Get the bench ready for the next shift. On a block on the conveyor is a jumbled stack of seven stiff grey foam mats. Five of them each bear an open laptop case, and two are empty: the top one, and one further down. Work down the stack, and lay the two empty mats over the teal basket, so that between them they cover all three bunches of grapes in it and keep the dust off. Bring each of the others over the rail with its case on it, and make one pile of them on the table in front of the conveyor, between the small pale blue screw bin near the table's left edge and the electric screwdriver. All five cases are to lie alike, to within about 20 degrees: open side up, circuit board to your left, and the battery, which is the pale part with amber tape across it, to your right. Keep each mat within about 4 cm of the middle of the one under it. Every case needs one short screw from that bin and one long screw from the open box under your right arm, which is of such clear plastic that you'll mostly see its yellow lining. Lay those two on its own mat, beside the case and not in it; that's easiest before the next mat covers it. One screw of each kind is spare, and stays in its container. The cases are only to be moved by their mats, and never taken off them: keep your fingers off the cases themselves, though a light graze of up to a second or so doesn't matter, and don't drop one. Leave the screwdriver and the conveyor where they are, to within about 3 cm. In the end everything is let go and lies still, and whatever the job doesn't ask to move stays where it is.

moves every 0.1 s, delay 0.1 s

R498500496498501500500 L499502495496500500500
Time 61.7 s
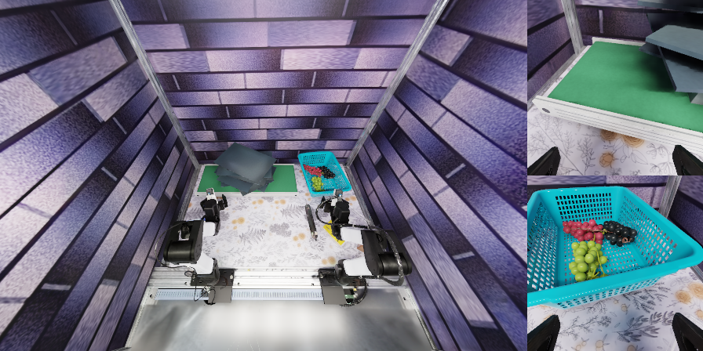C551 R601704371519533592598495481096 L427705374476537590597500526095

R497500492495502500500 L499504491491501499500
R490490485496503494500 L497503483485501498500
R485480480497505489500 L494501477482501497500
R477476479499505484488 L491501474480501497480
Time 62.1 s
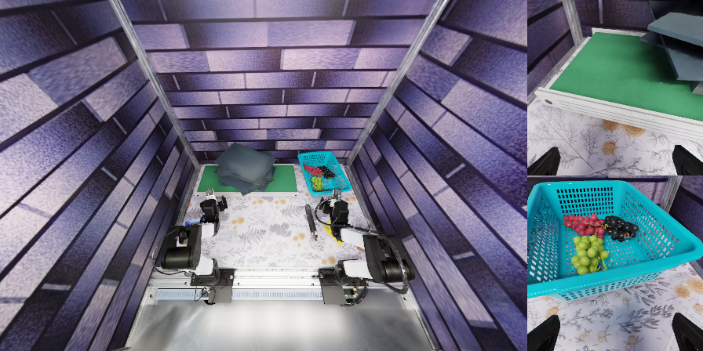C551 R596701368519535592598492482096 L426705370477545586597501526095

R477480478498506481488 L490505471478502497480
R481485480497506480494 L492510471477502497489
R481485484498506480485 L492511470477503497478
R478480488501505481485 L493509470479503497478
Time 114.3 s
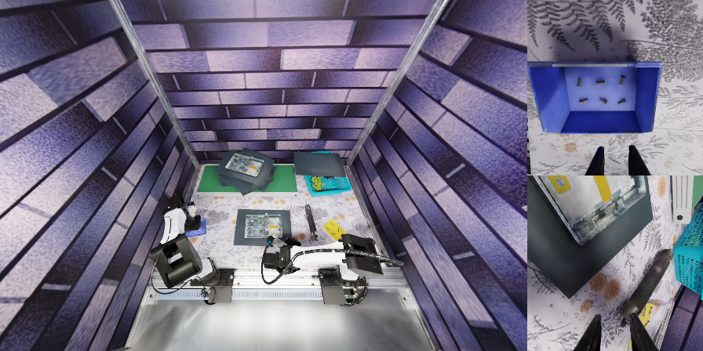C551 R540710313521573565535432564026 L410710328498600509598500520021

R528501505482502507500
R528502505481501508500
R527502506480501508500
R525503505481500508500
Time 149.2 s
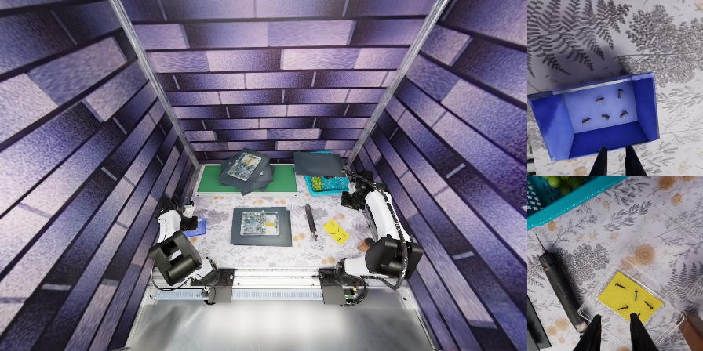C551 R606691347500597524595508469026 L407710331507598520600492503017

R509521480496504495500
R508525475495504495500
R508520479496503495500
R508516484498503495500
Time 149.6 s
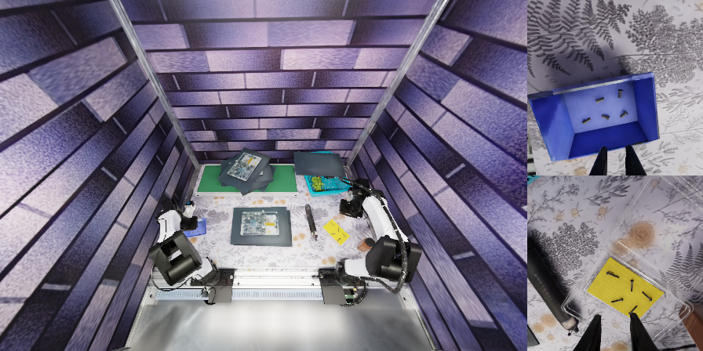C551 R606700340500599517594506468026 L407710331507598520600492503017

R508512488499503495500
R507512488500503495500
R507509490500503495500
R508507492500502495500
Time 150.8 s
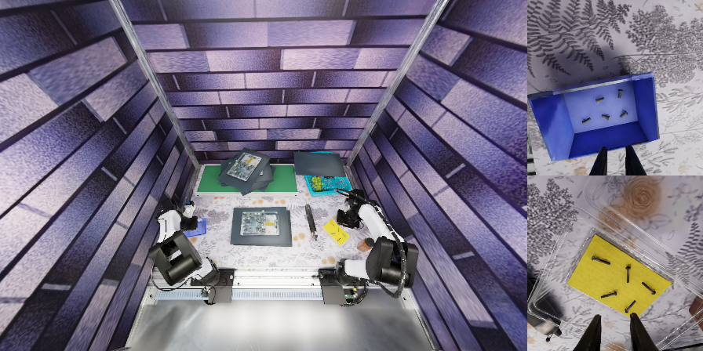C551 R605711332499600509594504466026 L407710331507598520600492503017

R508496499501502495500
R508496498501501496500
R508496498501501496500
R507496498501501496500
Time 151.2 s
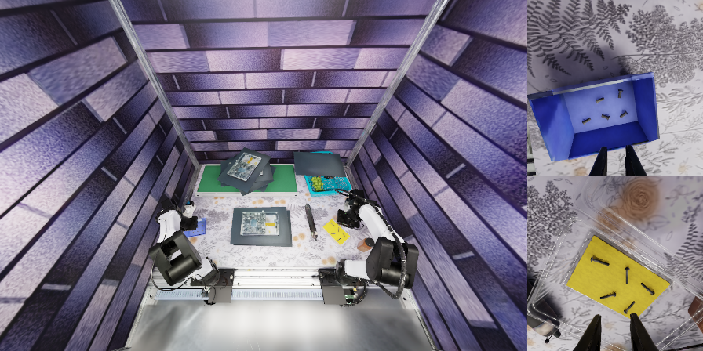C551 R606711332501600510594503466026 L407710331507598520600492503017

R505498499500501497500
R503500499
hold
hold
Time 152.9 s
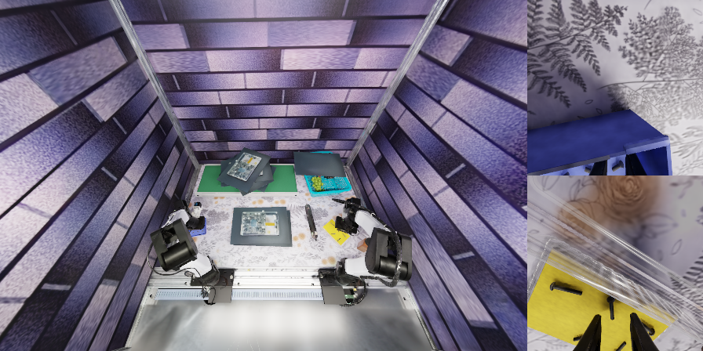C551 R609727330505599510594499465026 L411725338508598520600491502017

R498504504501497501500 L498504502
R498503503 L498503501
R498503502 L499503500
R498506503 L498507502
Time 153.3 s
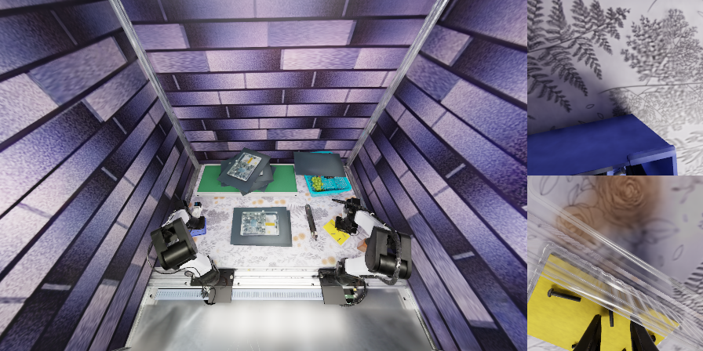C551 R610728331505599511594499465026 L410726338508598521600491503017

R499509506502497500500 L496510504501500502500
R499510503501498501500 L498512501500500501500
R498509500500498501500 L500510498499500501500
R497507500499498501474 L500507498499500501483
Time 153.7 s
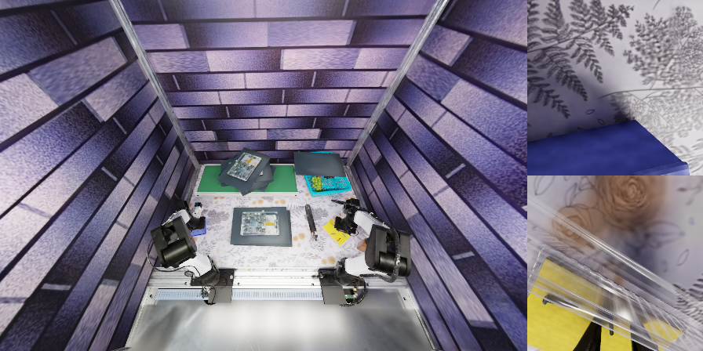C551 R610730331505599511594499466026 L410728338508598521600492503017

R497506500499498501475 L500507498499500501483
R498507498499498501491 L501506498499500500495
R498507497 L501506497
R498507497 L501506497
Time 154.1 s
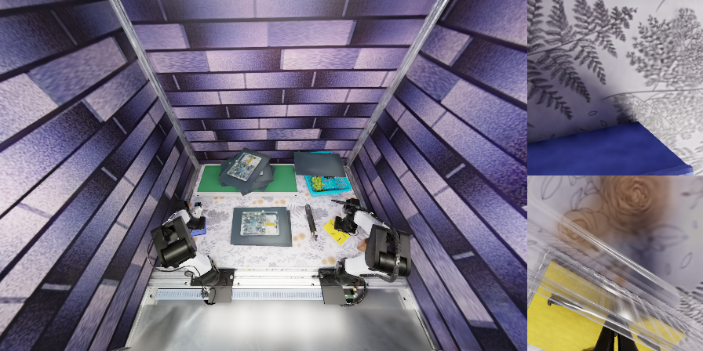C551 R609730332504599512594500466005 L410728339507598521600493503005

R498507497 L501506497
R497500494497498501496 L502500494498500499496
R496493491496498501496 L503493491497500498496
R496479490496498501496 L502480488497500498496
R496465491497499501496 L500466487
R498451498501499500496 L496451493500501501496
R499446501 L493444497503501502496
R498463498 L496460497
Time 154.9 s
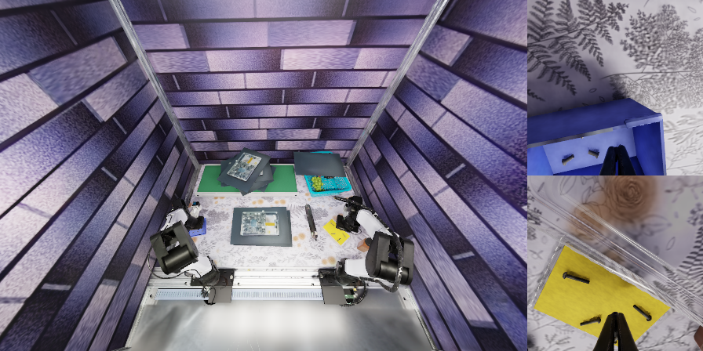C551 R609718332504599513594501466005 L409717337506598521600493503005

R497480494 L500479493
R497494491496499501496 L502493492497501498496
R498496494 L501495495
R499495498 L499495499
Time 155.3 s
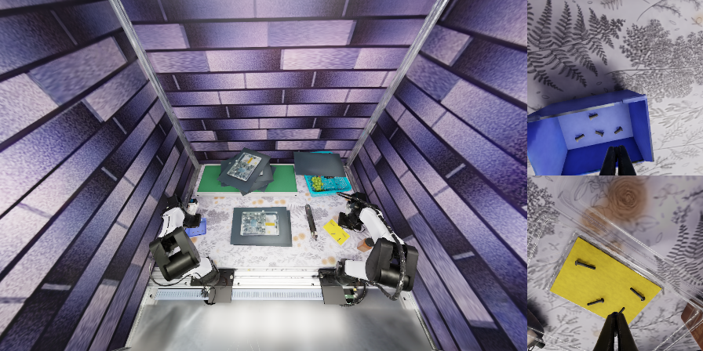C551 R608714330503599510594501466005 L410713335507598519600492503005

R500495501 L498494501
R500495502 L497495502
R500495503 L498496502
R500496502 L499498501
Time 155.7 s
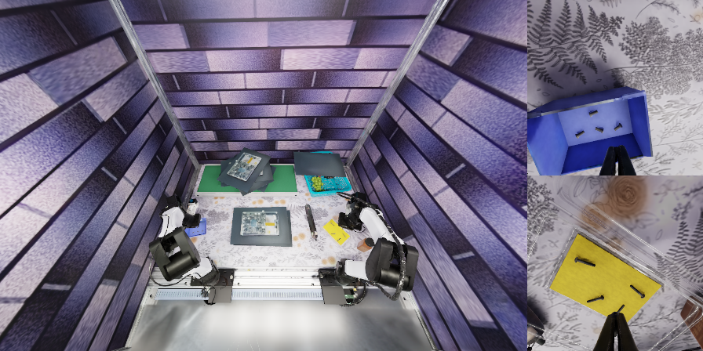C551 R608714330503599510594501466005 L409712335507598519600492503005

R500498502
hold
hold
hold
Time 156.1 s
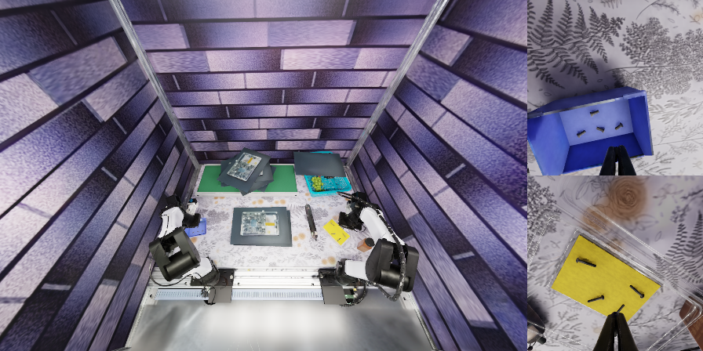C551 R608713330503599510594501467005 L409712335507598519600492502005

R495497499 L504497500500498499496
R491494497499502500496 L507495500
R478491497499505500496 L515492503500496498496
R467491499499507500496 L522489506501494498496
R459494499500508501496 L528489508502493498496
R458497498500510501496 L529491509502491498496
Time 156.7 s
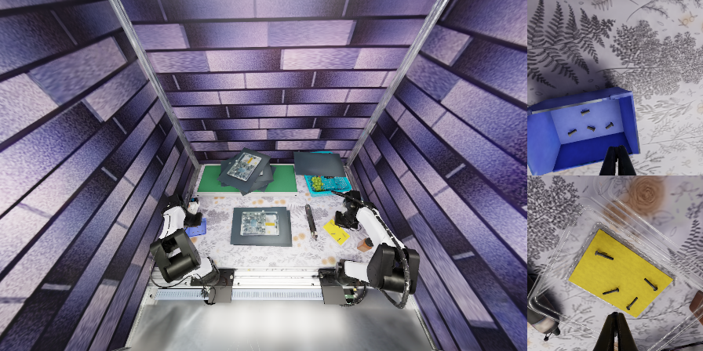C551 R599710331503599511595500469005 L414709337508598520599491504005

R462499498500510500496 L527495507501491497496
R462501498500510500496 L529499506500490496496
R462501499500509500496 L530502505499490496496
R460502500500509500496 L533503505500490496496
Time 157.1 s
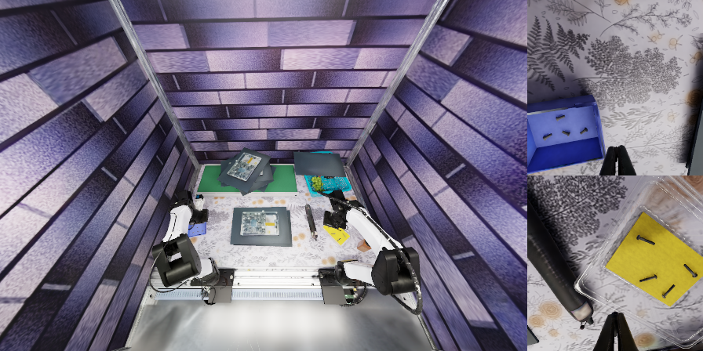C551 R585709330503599512594501467005 L423707340510597522599488509005

R459504501500508500496 L533505505500490497496
R459506500499508500496 L533506505501490497496
R459507500499507499496 L532507507501490498496
R473506501499507499496 L519506505501491499496
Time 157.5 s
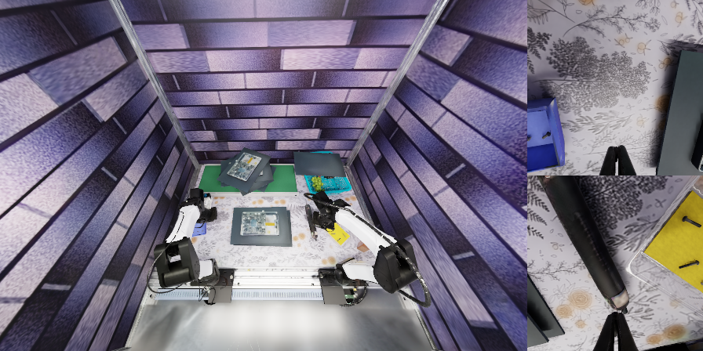C551 R572709329502599512595502467005 L434707341513597522598484513005

R473507502500507499496 L518507506502491499496
R470508502500507499496 L520508507502491499496
R461509503501505499496 L528510508502492499496
R470508503501504500496 L520507507502493500496
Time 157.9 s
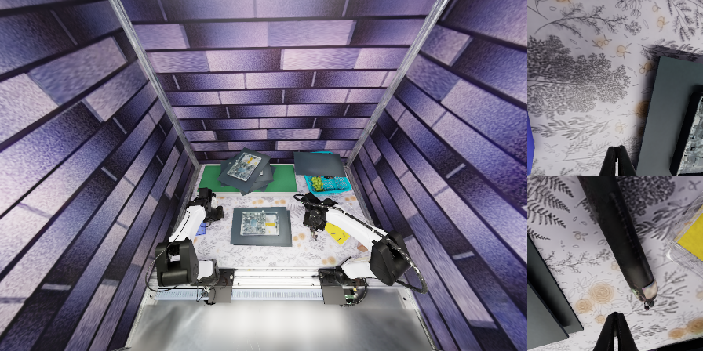C551 R560711329503599511594501467005 L443709343516596524596480517005

R471509503501505499496 L518510507502493500496
R469510503500505499496 L518514506501493500496
R460513502500503498496 L524517505500494500496
R467513499 L521516504500495500496
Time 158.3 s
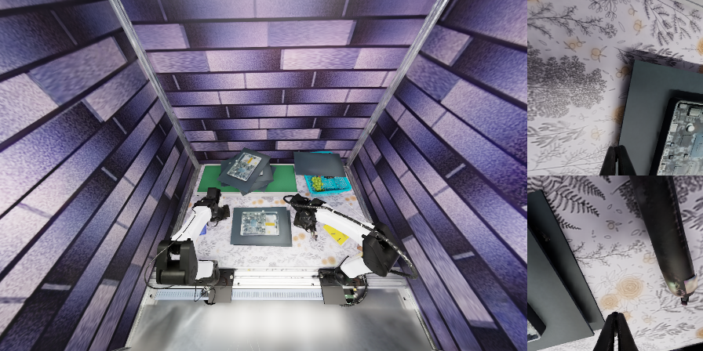C551 R551712330502599511594502467005 L450709345517595526596478519005

R470515500500503499496 L517518504500494500496
R473516502501504499496 L514519504500494500496
R472517502500503499496 L513520504500495501496
R474517501 L512519503500496501496
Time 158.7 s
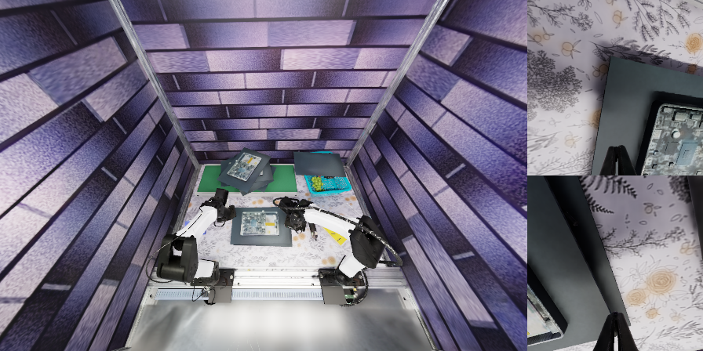C551 R539716329502599511595501469005 L458714346519595525595475521005

R482514502501503499496 L507515503501496502496
R488514501501503499496 L504515502501496502496
R492516500500503498496 L502516501500496502496
R493517500500502498496 L501517499500497502496
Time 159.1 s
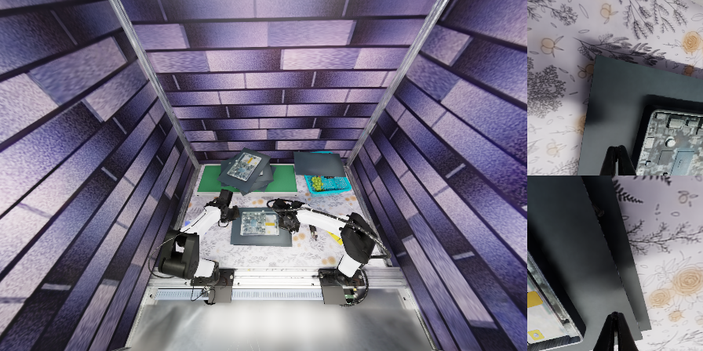C551 R534718329501599511595502468005 L460716347520595526594474522005

R494517501500502498496 L500517499500497502496
R494515501 L501515499500498503496
R495515501 L501515499500498503496
R495516500500502498496 L501515499500498503496
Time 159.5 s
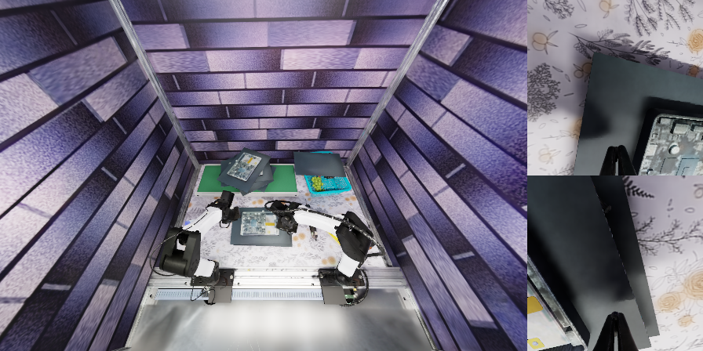C551 R532720329501599511595502469005 L461718347520595525594474523005

R496515500500502497496 L499514498500498503496
R498512499500502497496 L498512498500498503496
R499510500 L498510499500498503496
R500508501 L497509498500498503496
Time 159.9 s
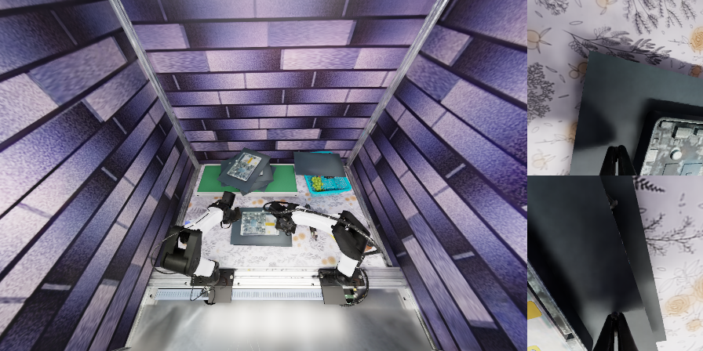C551 R530722329502599511595502469005 L462720347520595526594474523005

R501508501 L497509498499498503496
R501508501 L497509498499498503496
R501507500 L498507498
R501504500 L498504499
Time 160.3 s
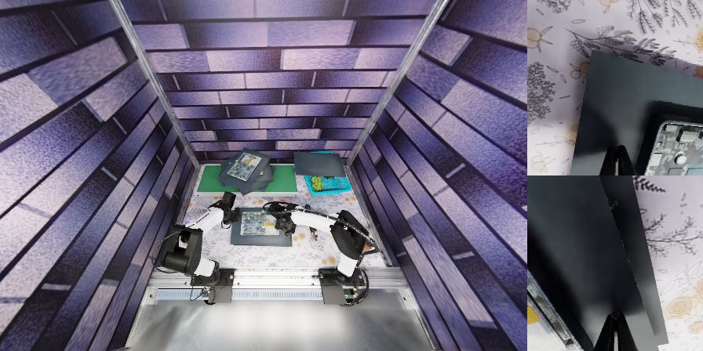C551 R530724329503599511595501467005 L462721346518595525594476525005

hold
hold
hold
hold
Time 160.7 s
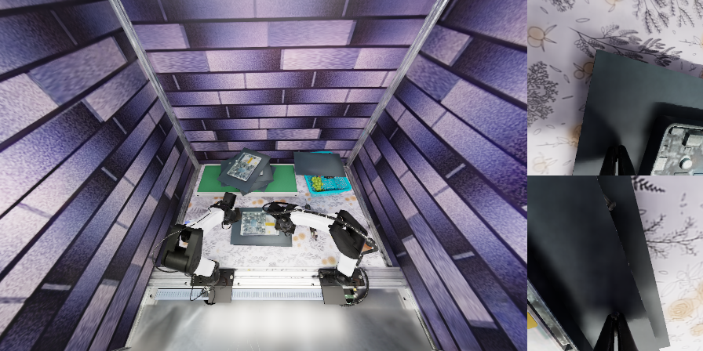C551 R530724329504599512594500467005 L461722347517595526594477525005

hold
R501501499499500500514 L500501499500501500514
R501501499499500500513 L500501499500501500513
R501501499500500500510 L500500499500501500510
hold
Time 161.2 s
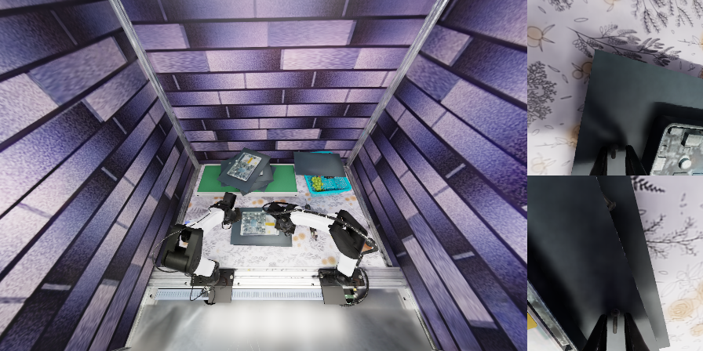C551 R530724329504599512594500467017 L462722347517595526594476525017

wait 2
R503497497499500499500 L499497496499500500500
R504493496498500498500 L499493494497500501500
R510484495 L501483497500500496500
R514475495 L503473502502500491500
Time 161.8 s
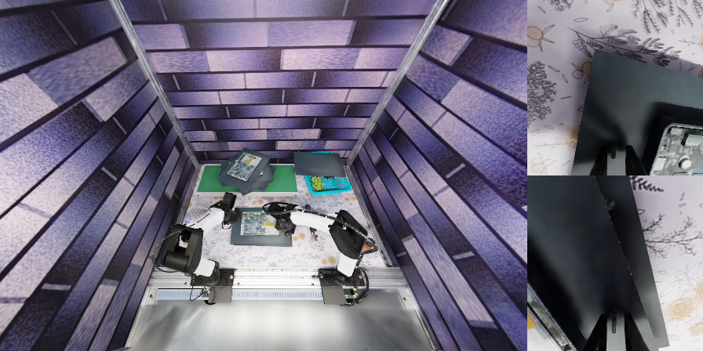C551 R531724329505599511594499467017 L462722346517595525594476525017

R525466496499504500500 L503464510508498484500
R534458496501508501500 L503458520513496479500
R544462497501510501500 L503461522514496477500
R550471493499511500500 L504466521514497478500
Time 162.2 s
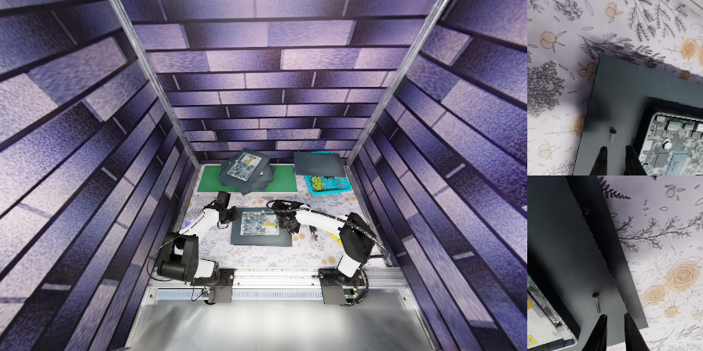C551 R538714329504599512592501462017 L459713348528590532588462529017

R548482490498509498500 L504472518512498480500
R547486490498509498500 L504475516512498480508
R547488490498508499500 L502473517512498480508
R546488491499508499500 L502472517513497480500
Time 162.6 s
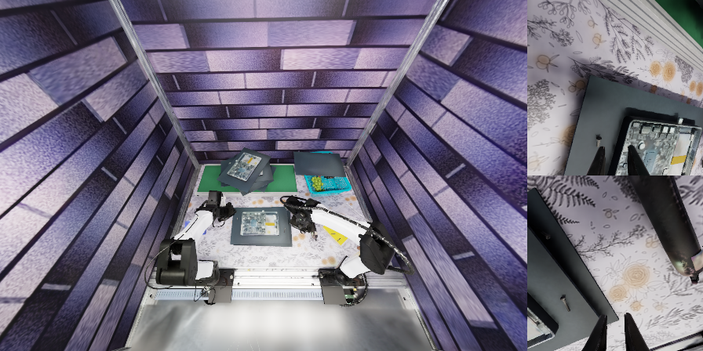C551 R551710327506599510588500452017 L458710351539583540580448529022

R546489491499507499505 L501470519514497480500
R546492491499506499505 L501470519514497480500
R545494491499506500500 L500470520514497481500
R545496491499506500500 L499469520514497481507
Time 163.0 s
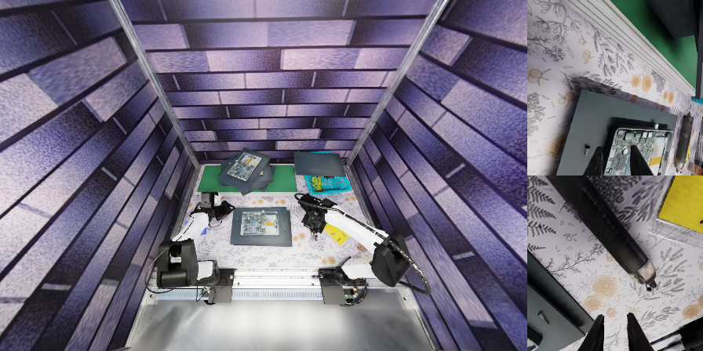C551 R565708326507599510581500442021 L456706355549572549569434529024

R545497491499505500500 L499469520515497480507
R542498491499504500500 L498470520514497481500
R542501491499504500500 L498470520515497481500
R541502492500504501500 L497469521515497481500
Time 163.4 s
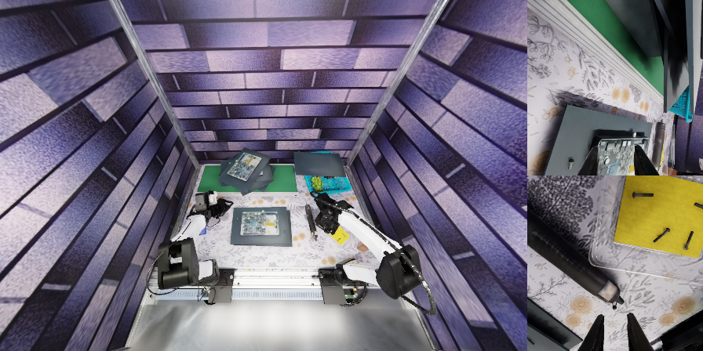C551 R580707325509599509574500433021 L454701359556559558556421526030

R540504493500504501500 L496471520514497481500
R538507495502503501500 L496470520514498481500
R536510499503502501500 L496468520515498482500
R534511501504502502500 L496468519515498483500
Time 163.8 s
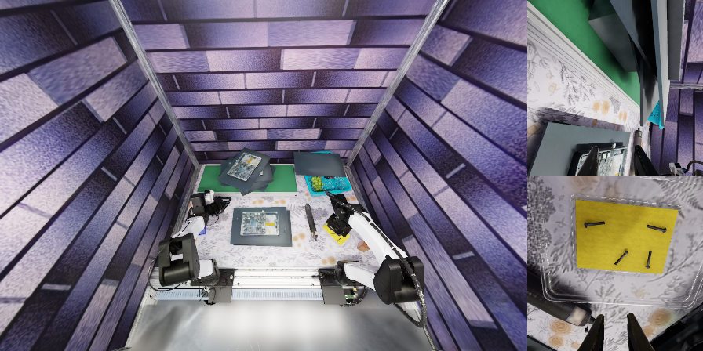C551 R594710322511599506567498425021 L451698364560544566541411522030

R521506504504499502500 L498472514513499487500
R514505500503500502500 L496474515513499486500
R511505495501502502500 L495476516513498485500
R508505494500503502500 L495479513512498487500
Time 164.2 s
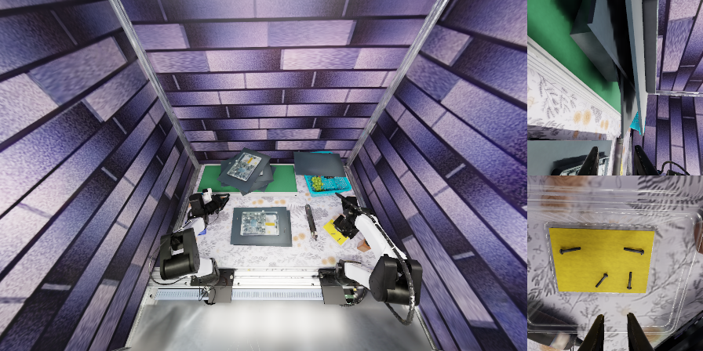C551 R603713321511599506563498422021 L450695368562531572527405517030

R504502496501502502500 L496478514512498486500
L497475515514498486500
L497477514513499488500
L499479511512499491500
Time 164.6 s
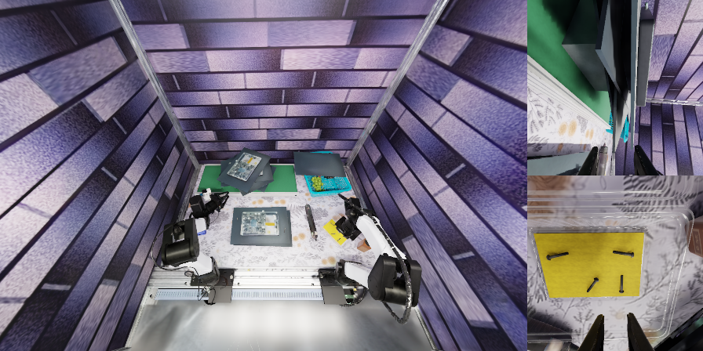C551 R604714320511599505560497420021 L449696372562518576511402514030

L500477510512500493500
L501480510511500494500
L502485510509499494500
L502486511508499494500
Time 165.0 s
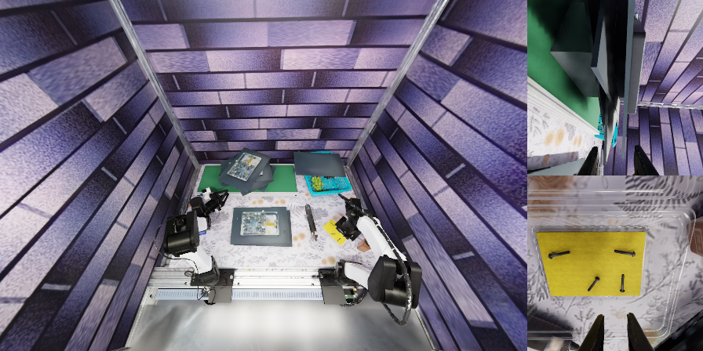C551 R604713320510599506561499420021 L448695375561510578504401510030

L502485510509499495500
L501485508508500497500
L500483506508500498500
L501482505508500500500
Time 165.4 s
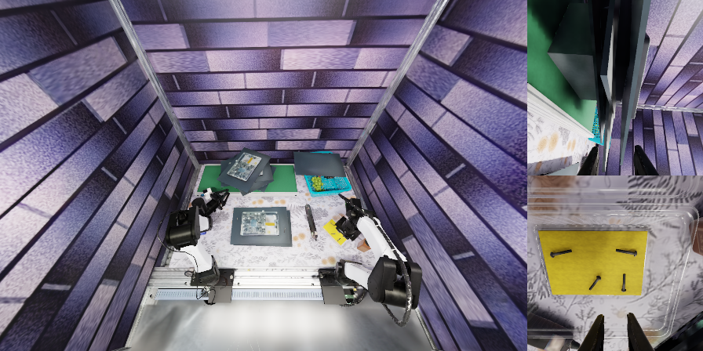C551 R604713320509599507561500421021 L448695376561506579499400509030

L501484504507501500500
L501486504506501500500
L501487504506501500500
L500489504505501501500
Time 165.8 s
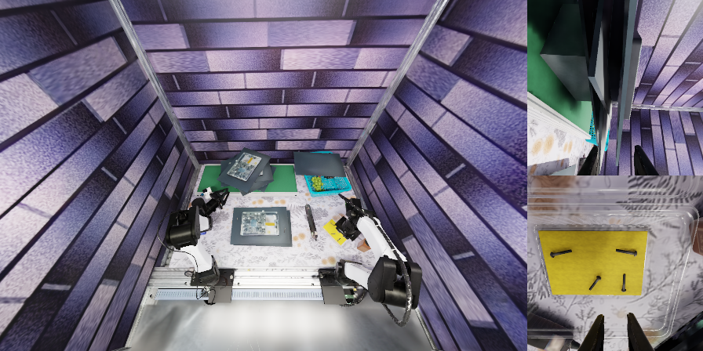C551 R604713320509599507561500421021 L448693377560504580499400506030

L501492503504501501500
L501496501
hold
hold
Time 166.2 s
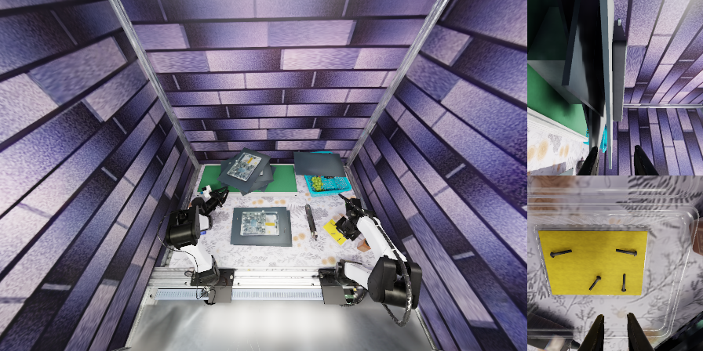C551 R604713320509599507561500421021 L448691378561501580499400502030

hold
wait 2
L503501506499495500500
L505501512499491500500
L512501514500489500500
